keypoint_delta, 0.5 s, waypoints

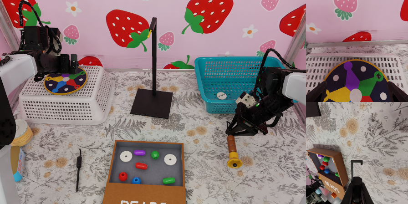R 241 605 446, -52 85 4, 83 52 -19, 14. L -327 543 704, 4 64 77, 100 0 -5, 94. Camera 714, 0 73 69, 100 0 0

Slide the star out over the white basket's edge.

R451498493468462522436455525 L500500500504500500495500500
